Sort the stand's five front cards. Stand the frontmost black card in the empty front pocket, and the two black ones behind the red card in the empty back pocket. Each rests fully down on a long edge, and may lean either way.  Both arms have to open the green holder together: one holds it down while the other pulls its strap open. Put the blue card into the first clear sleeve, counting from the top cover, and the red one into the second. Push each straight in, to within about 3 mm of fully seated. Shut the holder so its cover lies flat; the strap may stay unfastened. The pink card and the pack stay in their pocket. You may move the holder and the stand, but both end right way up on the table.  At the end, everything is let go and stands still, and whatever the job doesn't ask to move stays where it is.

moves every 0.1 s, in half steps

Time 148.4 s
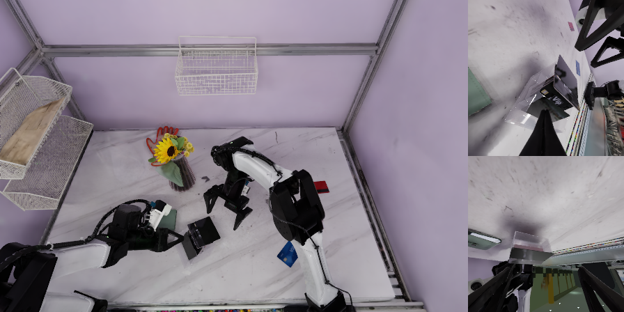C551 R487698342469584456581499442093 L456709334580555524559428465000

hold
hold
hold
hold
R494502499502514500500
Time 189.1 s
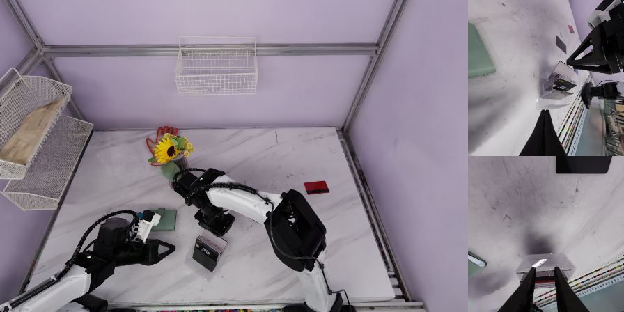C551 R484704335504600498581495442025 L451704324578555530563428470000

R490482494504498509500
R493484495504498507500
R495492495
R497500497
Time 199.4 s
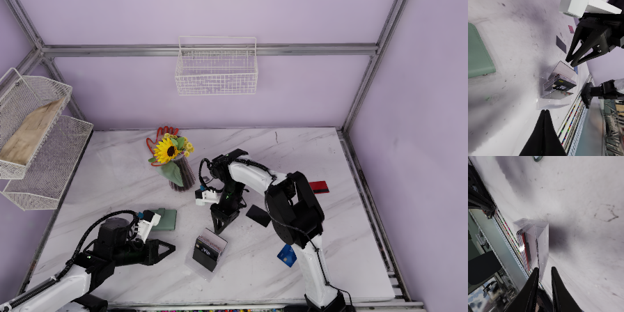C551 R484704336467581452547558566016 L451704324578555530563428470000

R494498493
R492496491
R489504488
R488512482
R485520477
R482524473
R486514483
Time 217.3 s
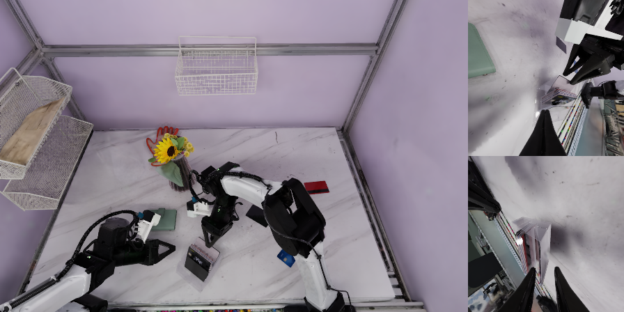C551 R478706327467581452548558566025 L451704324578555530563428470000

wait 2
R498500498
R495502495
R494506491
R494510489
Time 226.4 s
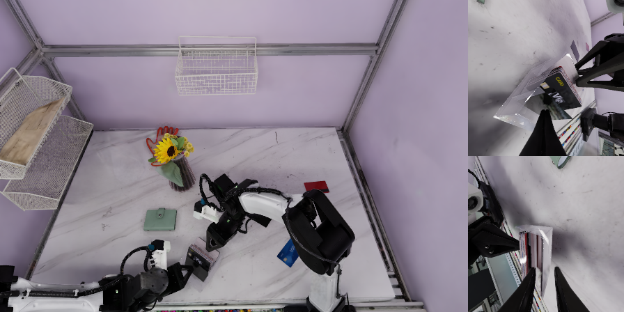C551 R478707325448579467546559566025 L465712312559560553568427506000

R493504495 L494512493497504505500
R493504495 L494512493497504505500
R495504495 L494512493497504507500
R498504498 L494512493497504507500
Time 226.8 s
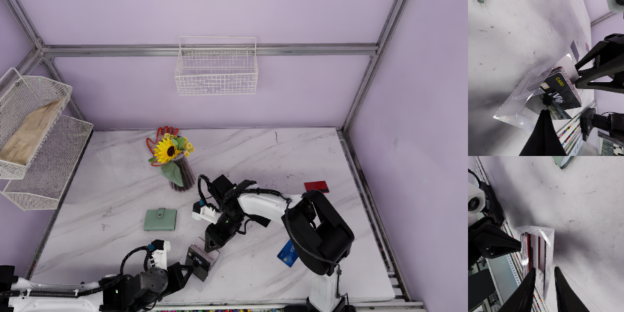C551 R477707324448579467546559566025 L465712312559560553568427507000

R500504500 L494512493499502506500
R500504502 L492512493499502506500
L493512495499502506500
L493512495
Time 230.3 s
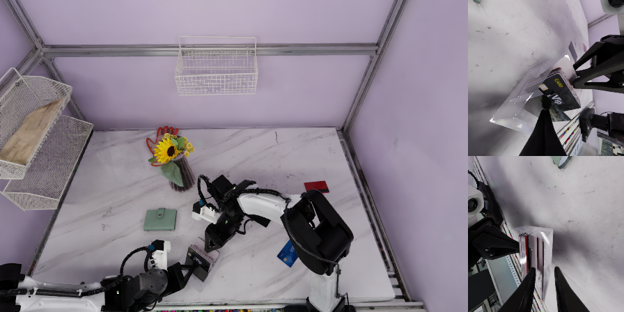C551 R477708325448579467547558566025 L465712312561558555567426505000

L493518495495500507500
L491518496495500507500
L491516496495500507500
L491518496495500507500
L491516496495500507500
L491518496495500507500
L491518496495500507500
L491516496495500507500
L491518496495500507500
L491518496495500507500
R502502502 L491518496495500507500
R505504505 L491516496495500507500
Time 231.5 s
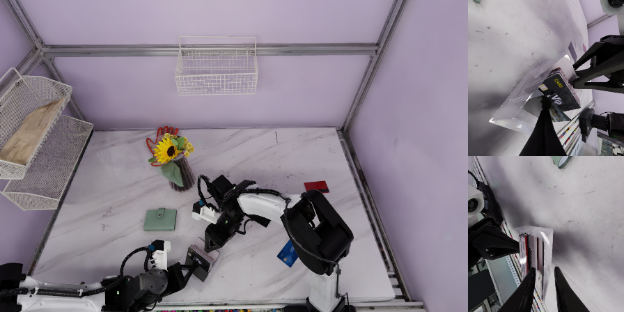C551 R477708325448579467547558566025 L465712312561558555566425505000

R506506507 L491516496495500507500
R508508509 L491518496495500507500
R506506511 L491518496495500507500
R509506512 L491518496495500507500
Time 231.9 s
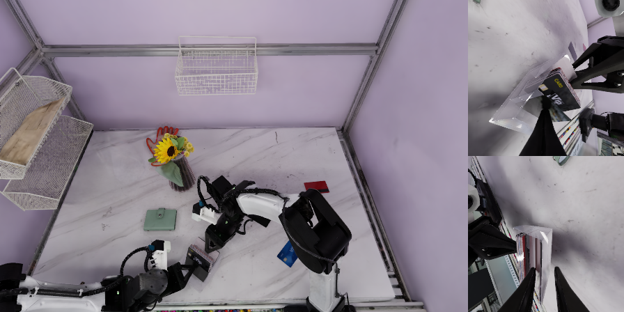C551 R477709325449579467546558567025 L465712312561558555566425505000

R509506514 L491518496495500507500
R510506516 L491516496495500507500
R509506514 L491516496495500507500
R509504514 L491518496495500507500
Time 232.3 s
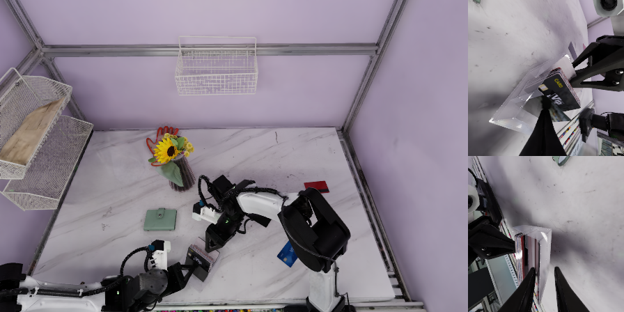C551 R477709325448579466545559567025 L465712312561558555566425505000

R511504512 L491518496495500507500
R511506512 L491518496495500507500
R511506512 L491518496495500507500
R511506512 L491518496495500507500
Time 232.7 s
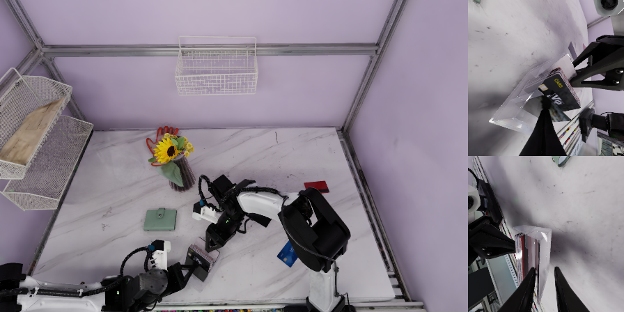C551 R477709325448578466545559567025 L465712312561558555566425505000

R510506510 L491516496495500507500
R508506509 L491518496495500507500
R508508507 L491518496495500507500
R507508505 L491516496495500507500
R505506505 L491518496495500507500
R505506503 L491518496495500507500
R505506503 L491518496495500507500
R505506503 L491516496495500507500
R505506503 L491518496495500507500
R505506503 L491518496495500507500
R505506503 L491516496495500507500
R505506503 L491516496495500507500
R505506503 L491518496495500507500
R505506503 L491518496495500507500
R504504501 L491516496495500507500
R502502502 L491518496495500507500
R505500503 L491516496495500507500
R505496505 L491518496495500507500
R508494509 L491518496495500507500
R508490510 L491518496495500507500
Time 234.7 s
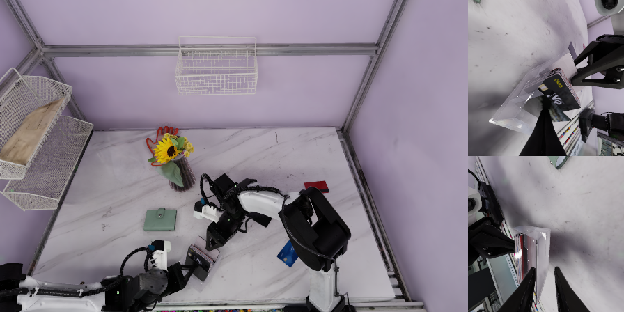C551 R478709326447578466545560566025 L465712312561558555566425505000

R508490510 L491516496495500507500
R506490511 L491518496495500507500
R504492509 L491518496495500507500
R504492509 L491518496495500507500
R502492510 L491518496495500507500
R502492510 L491518496495500507500
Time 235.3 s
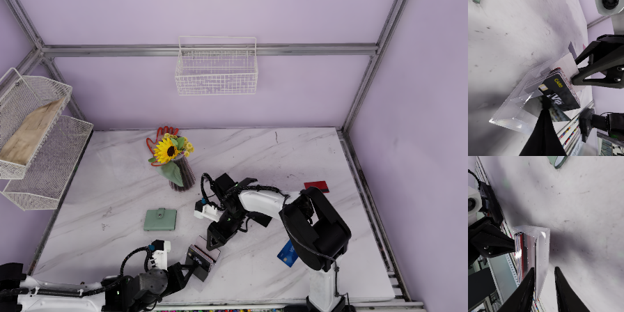C551 R478709326447578466546560566025 L465712312561558555566425505000

R502492510 L491518496495500507500
R502492510 L491518496495500507500
R502494508 L491518496495500507500
R499496506 L491518496495500507500
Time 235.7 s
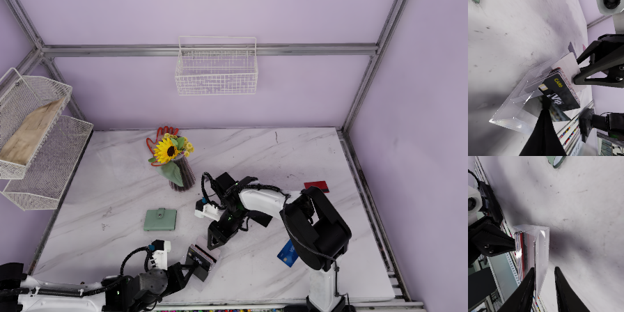C551 R479708326448578465546560566025 L466712312561557555566425505000

R499498506 L490518494495500507500
R499498506 L490518494495500507500
R499498504 L491518496495500507500
R499498504 L491518496495500507500
R499498504 L490518494495500507500
R499498504 L490518494495500507500
R499498504 L489518494495500507500
R499498504 L489518496495500507500
R499498504 L491518496495500507500
R499496504 L490518494495500507500
R499494506 L489518494495500507500
R499490506502502500492 L489518494495500507500
R499488504502502500492 L489518494495500507500
R498486502502502502489 L489518494495500507500
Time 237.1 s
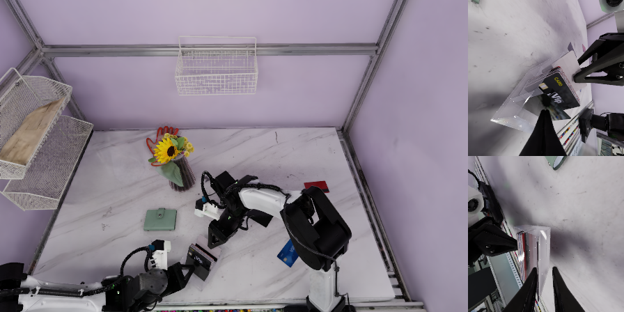C551 R479707327448578465546560566018 L466712312561557555566425505000

R498486502502502502492 L489518494495502507500
R498486500502502500491 L489518494495502507500
R498486500502502500495 L490518494493502508500
R495486497504502499491 L489520494494502510500
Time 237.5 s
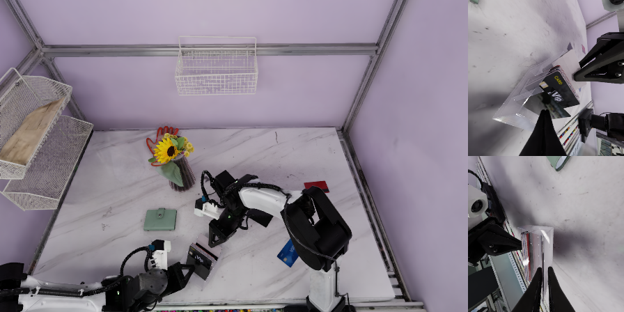C551 R479706327448578465546561565005 L466712312561557555566425505000

R495486495504502499494 L488520492494502510500
R495486497 L490520492494502510500
R495486495 L488520492494502510500
R495486497 L489520494494502510500
R495486497 L489520494494502510500
R495486497 L489520494494502510500
R495486497 L490520492494502510500
R495486497 L490520492494502510500
R495486495 L488520492494502510500
R495486495 L489520494494502510500
R495486497 L489520494494502510500
R495486495 L489520494494502510500
R495486495 L490520492494502510500
R495486497 L490520492494502510500
R495486497 L488520492494502510500
R495486497 L489520494494502510500
R495486495 L489520494494502510500
R495486495 L489520494494502510500
R498490498 L490520492494502510500
R500496500 L490520492494502510500
R503500503 L488520492494502510500
R503504505 L489520494494502510500
R503504505502500502514 L489520494494502510500
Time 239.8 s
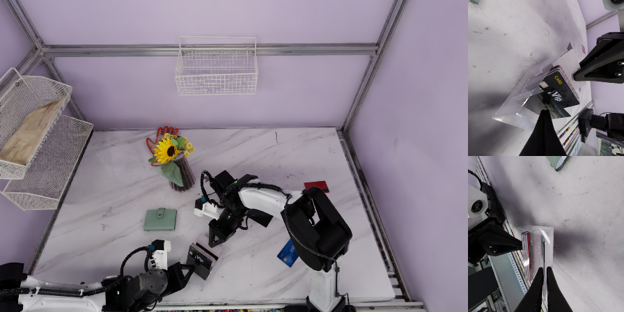C551 R479706327448578465546560565005 L466712312561557555566425505000

R503504505 L489520494494502510500
R503504505 L490520492494502510500
R497502497500500502492 L490520492494502510500
R500500498500500502491 L488520492494502510500
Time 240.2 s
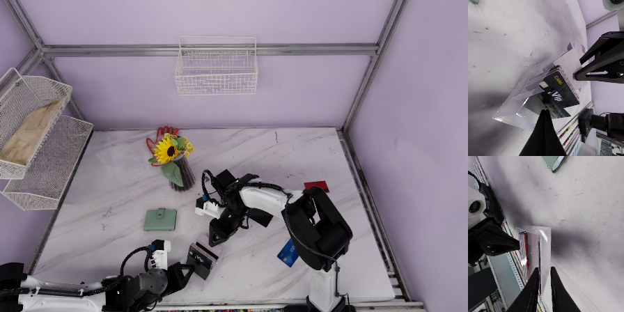C551 R479706327448578466547560565011 L466712312561557555566425505000

R500500502500500502495 L489520494494502510500
R505502505 L489520494494502510500
R506500507 L489520494494502510500
R506498509 L490520492494502510500
R506498511 L490520492494502510500
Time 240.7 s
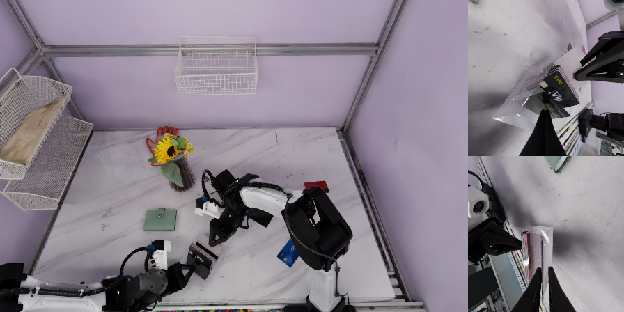C551 R479706327447578465546560565008 L466712312561557555566425505000

R506496511504500499493 L488520492494502510500
R506496509504500499493 L489520494494502510500
R506500509 L488520492494502510500
R506500509 L488520492494502510500
R506500509 L488520492494502510500
R506500509 L488520492494502510500
R506500509 L488520492494502510500
R506500509 L488520492494502510500
R506500509 L489520494494502510500
R506500509 L489520494494502510500
R506500509 L488520492494502510500
R506500509 L488520492494502510500
R506500509 L488520492494502510500
R506500509 L488520492494502510500
R506498509 L489520494494502510500
R506500509 L488520492494502510500
R506500509 L488520492494502510500
R506500509 L488520492494502510500
R506500509 L488520492494502510500
R503496503 L489520494494502510500
R500492498 L489520494494502510500
R502484502 L488520492494502510500
R503478503 L488520492494502510500
R506470507 L488520492494502510500
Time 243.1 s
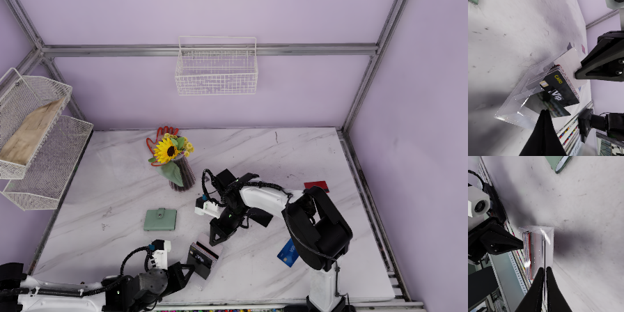C551 R479706327448578465546560566003 L466711312561557555566425505000

R506462509 L488520492494502510500
R504464507 L488522492494502510500
R501464504 L486522493494502510500
R498466500 L486524493494502510500
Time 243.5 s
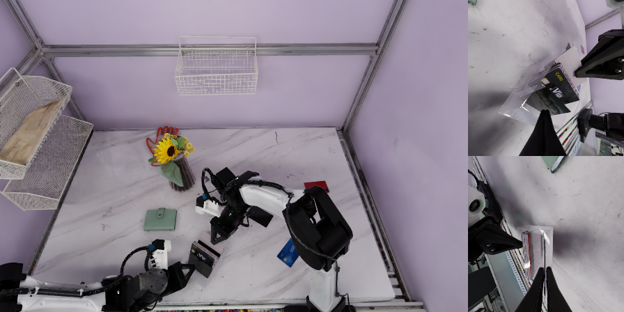C551 R480705328450580466547557567003 L466711313561556555565424505000

R496466501499502506498 L486524493494502510500
R494466501499502506498 L488524490494502510500
R494466501499502506498 L488524490494502510500
R494466501499502506498 L486524491494502510500
R494468499498502509498 L486524493494502510500
R492468500498504509498 L486526493494502511500
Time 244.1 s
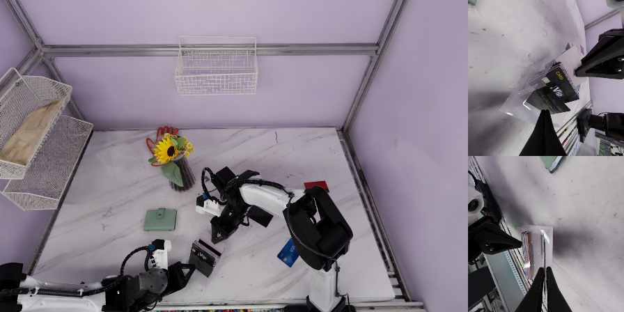C551 R481705329451581467548556567003 L466711313562556555565424504000

R491468498498504509498 L486526491494502511500
R487470495498502511498 L486524491494502511500
R479474478494496511498 L510486506501498494500
R472484467488494513498 L530460516506496482500
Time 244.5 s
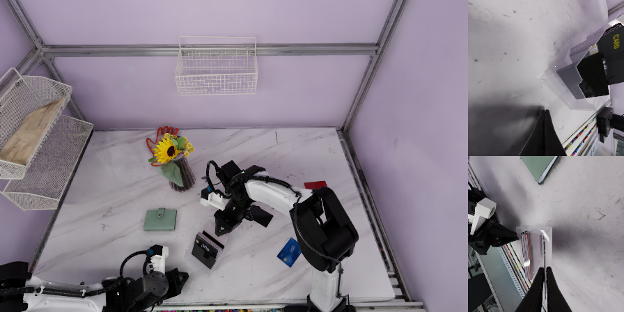C551 R484702334451583474552552568003 L460720309554568550575435507000

R474490465486492511498 L532460516506498482500
R477492468486494511498 L532462514506498482500
R483492477488496509498 L530462514506498482500
R491496486491498508498 L530462514506498482500
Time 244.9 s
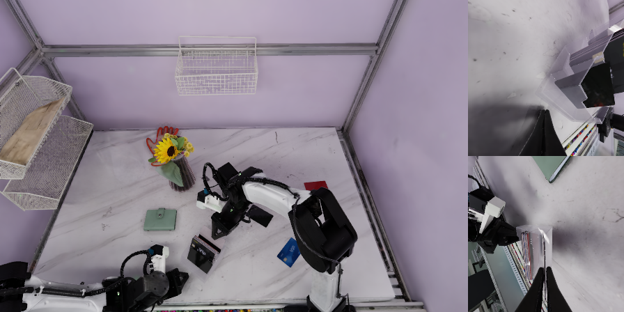C551 R481701331449580470548556567002 L460720309554568549576435507000

R494500491493500504498 L528464514506498482500
R497502495 L525466513506496482500
R499504496 L519472512507496484500
R500504498 L519472512507496484500
R500504498 L519472512507496486500
R500504498 L519474512505496487500
R500504498 L519474512505498487500
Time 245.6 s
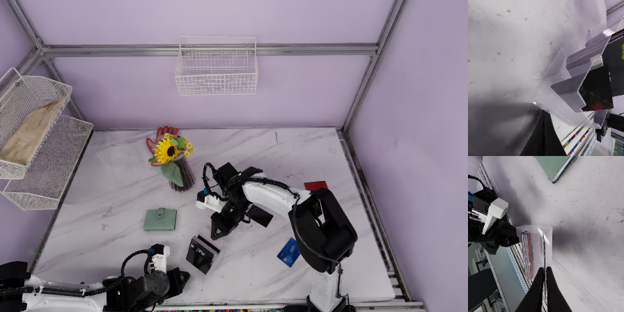C551 R481701330448579469548558567002 L461719309555567549575434507000

R499504496 L517474511505498487500
R499504496 L517476511505498487500
R497504497 L517476511506498489500
R497504497 L516478509506498489500
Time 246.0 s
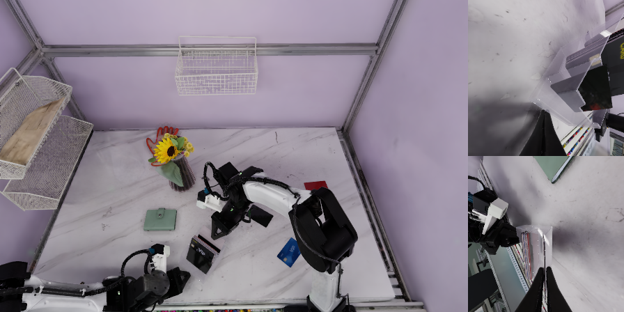C551 R481701330448579468548558566002 L462719309555567550574433507000

R497504497 L514478509506498489500
R497506497 L514480509506498490500
R497506495 L514480507504498491500
R496506493 L512482508504498491500
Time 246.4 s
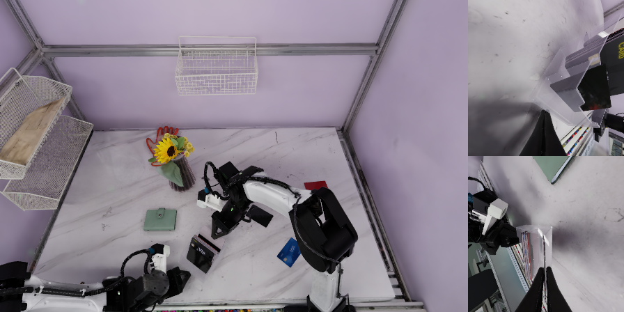C551 R481700331448579469548558566002 L462718310556566550573432507000

R496508493 L512482508504498491500
R496506493 L512482508505500493500
R496506493 L512482508505500493500
R498508492 L512482508505500493500
R496508493 L511482506505500493500
R496508493 L513482505505500493500
R498508492 L511482506505500493500
R498508492 L511484506505500493500
R502506500 L511484506505500493500
R506506507 L511484506505500493500
R509506512 L511484506505500493500
R512508516 L509488504
R510514508500490500498 L506494501
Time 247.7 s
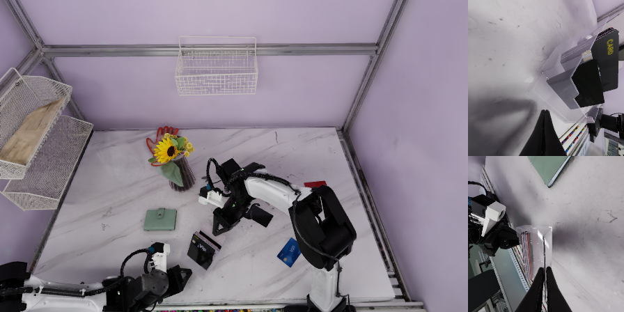C551 R482700333447578468548559565002 L463716311558563552571429507000

R507520503502486500498 L504498499
R506524499503482497498
R507522494502480498498 L490520492496502509500
R505514497504480499498 L461562482487502527500
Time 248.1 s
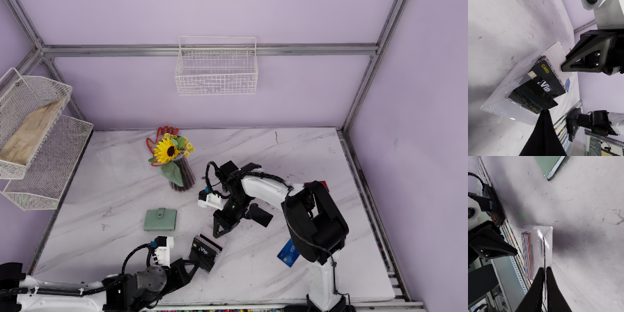C551 R482704332449578463544560566002 L470705314567548557558418502000

R507510503506480501498 L450584476484504538500
R510508506508484498498 L449584474484504538500
R510508506506490499498 L452578476485504534500
R511508506505494497498 L460566478488504529500
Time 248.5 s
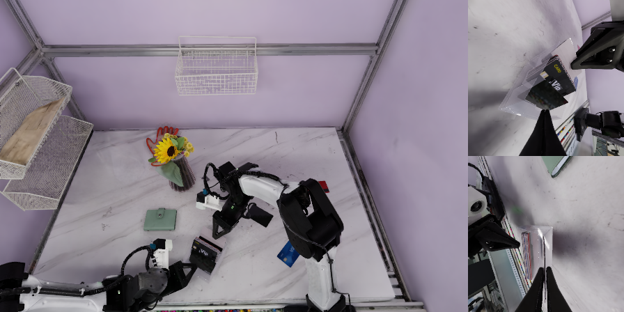C551 R481705332450577461539561569002 L467711312563555555564423504000

R511510506505496497498 L472546484491502523500
R511508506505496497498 L479532488491502516500
R511506506505496497498 L486520493494500511500
R511506506505496497498 L493512495497500507500
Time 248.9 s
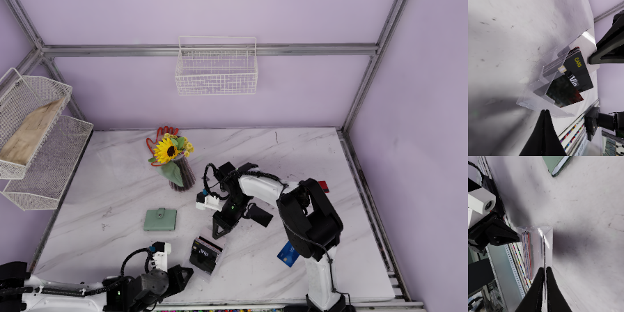C551 R481705332450577460539561570002 L464715311559562552570429506000

R511506506505496497498 L498504498
R511506506505498497498
R511506506505498495498
R511506506505498495498 L501496504
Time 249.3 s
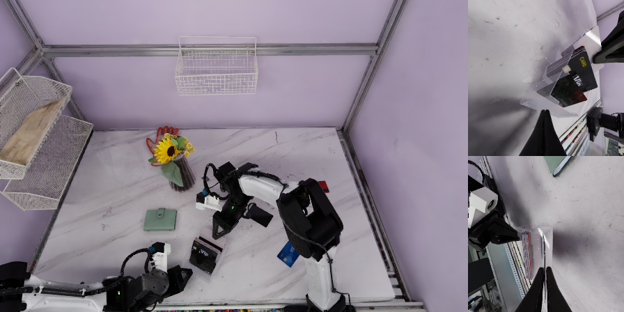C551 R481705332450577460538561570002 L464716310558563552571430506000

R509506504505498495498 L501496504
R509506504505498495498 L501496504
R509508504503500495498 L502496502
R509506504503500495498 L503496503
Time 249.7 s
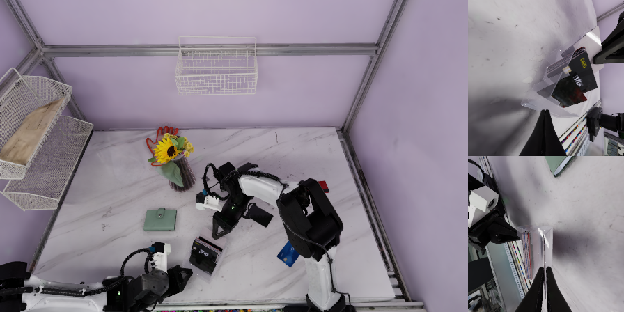C551 R481705332450577460537561570002 L463716311558563552571430507000

R509506502503500495498 L501496504
R507506503503500495498 L502496502
R507506503 L502496502
R507506503 L502496502
R506506501 L502496502
R506506501 L502496502
R506504501 L502496500
R506504501 L504496499
R506504501 L502498500
R504504501
R504504501
R504504501
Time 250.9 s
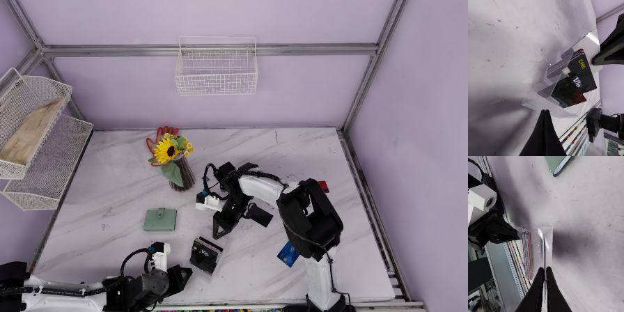C551 R482705332451578460537560571002 L463716311558563552571429507000

R504504501
R502504502
R502504500
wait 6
R500504500505500495508
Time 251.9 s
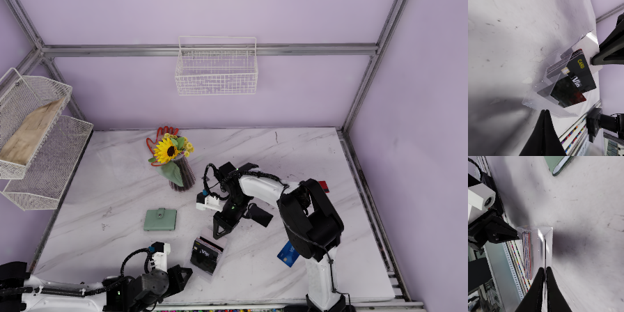C551 R482706332451578461538559571002 L464716311558562552570429507000

R500504498509500494500
R499504496514500491500
R497502495514500491500
R494500491514500489500
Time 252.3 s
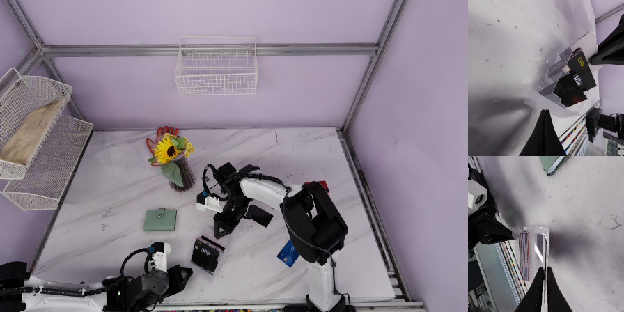C551 R483706333454583468540552576003 L464716311558562553570429507000

R494500491514500491500
R494500493514502491500
R495500495514502491500
R495502495514502489500
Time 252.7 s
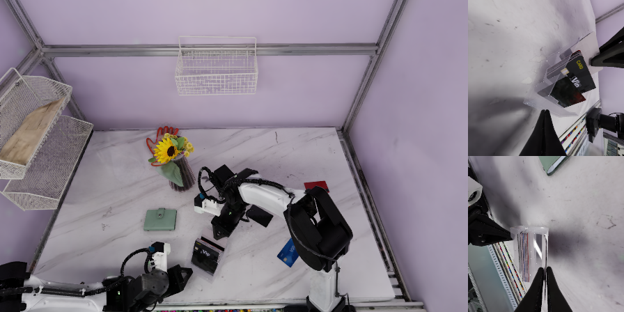C551 R482706332458587475541543580003 L464716311558562553570429507000

R495502497514502489500
R498500498514502491500
R498500498516502490500
R498500498516502490500
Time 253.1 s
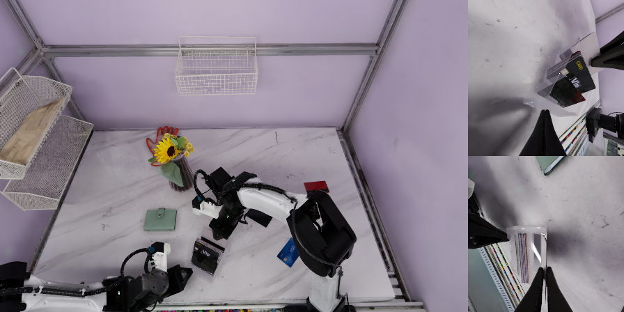C551 R483705332462591482544535583003 L464716311558562553570429507000

R498500498516500490500
R496500499511500494500
R497502497505502495500
R497504495
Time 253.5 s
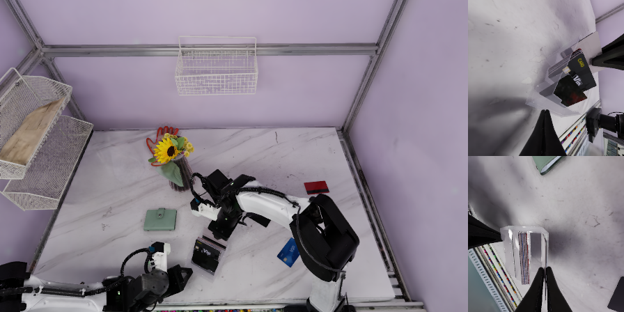C551 R483705333467594489545526586003 L464716311558562553570429507000

R496504493
R491502488494502501500
R486498485491500506500
R482494483490500508500
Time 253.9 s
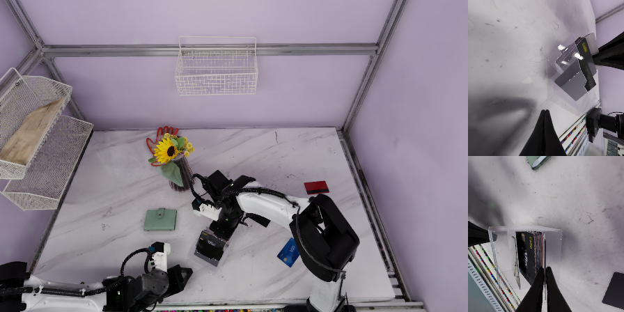C551 R485706334470595492546522586002 L464716311558562553570429507000

R482494483490500508500
R483494485491500508500
R483494487491498508500
R486494491493498506500
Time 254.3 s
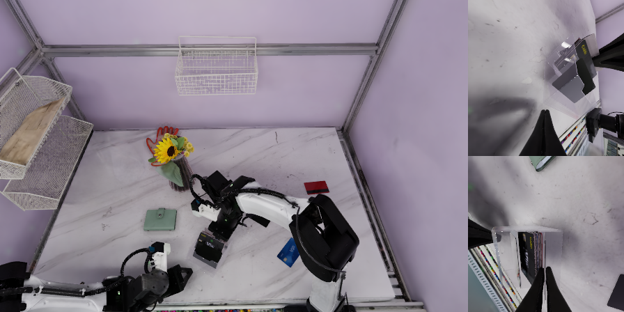C551 R484706333468594490546525585002 L464716311558562553570429507000

R491496496497498505500
R494496499
R496496501
R497496503
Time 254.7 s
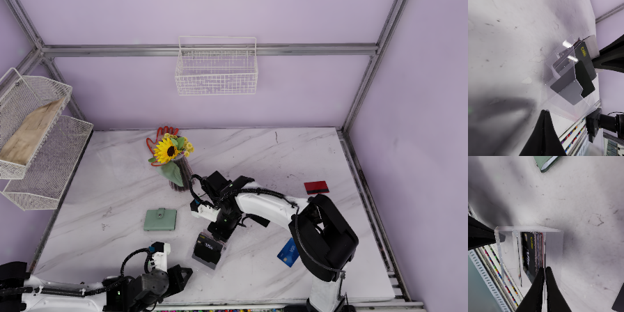C551 R483706332467593488545527585002 L464716311558562553570429507000

R499498504
R499498504
R499498504
R499498504
R499498504
R499498504
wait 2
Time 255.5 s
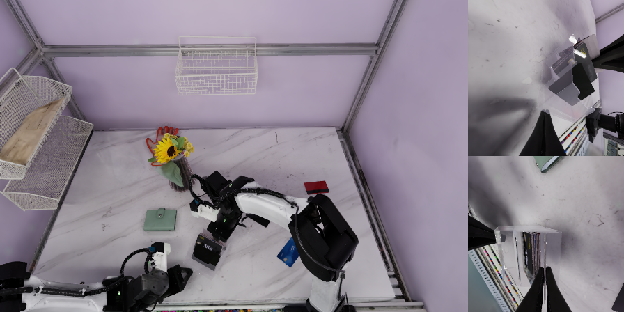C551 R483706332467593488545527585002 L464716311558562552570429507000

hold
L498500498500504500500
L495502495500508500500
L490502494500512500500
L484504491500514500500
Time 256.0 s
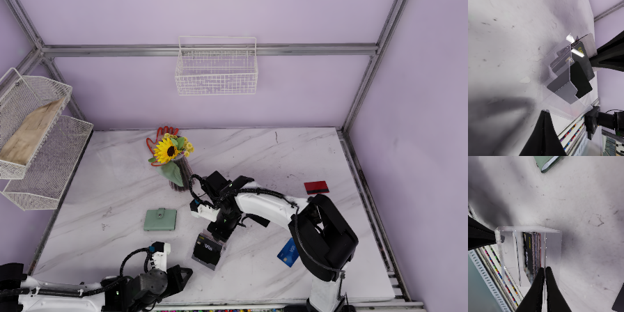C551 R483706332467593488545527585002 L464715311560561551569428505000

L472504494498522502500
L462506496499528504500
L453504500499536506500
L450508495498544511500
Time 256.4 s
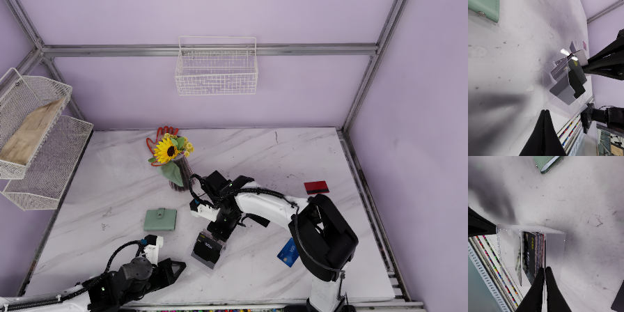C551 R483706332467593488545527585002 L458711315565557550566425500000

L450506495497550513500
L455504489493556514500
L466488495492558510500
L478466503495562503500
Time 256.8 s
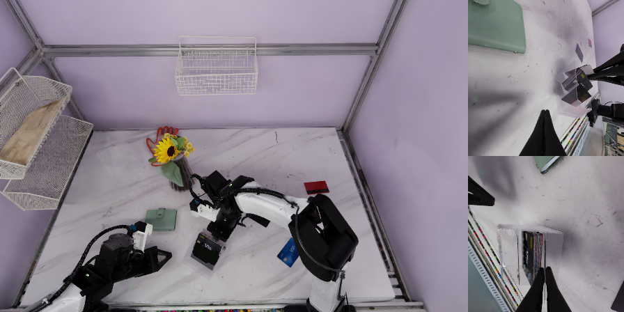C551 R483706332467593488545527585002 L447710322565563542571430494000

L492462502498554492500
L501468496501544485500
L508476488502534481500
L509474492502524481500
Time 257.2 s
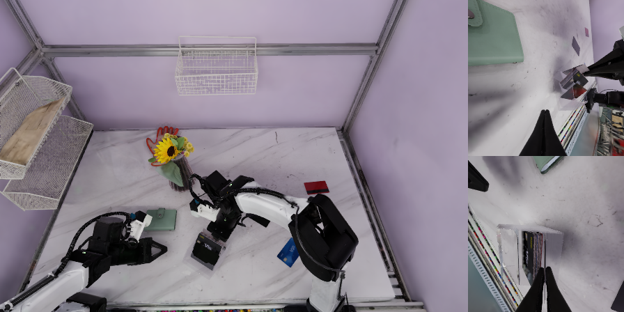C551 R483706332467593488545527585002 L444708325572563530568428486000

L508472500502518483500
L509472502503514487500
L507476503503512487500
L503478505501510487500
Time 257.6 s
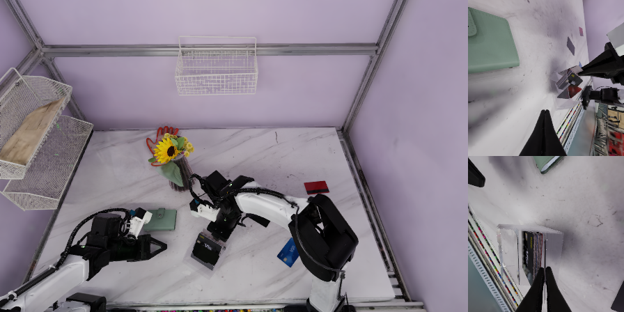C551 R483706332467593488545527585002 L444706326575560528565426484000

L502478508501508485500
L504478507501508487500
L506478501502508489500
L507482496502508489500
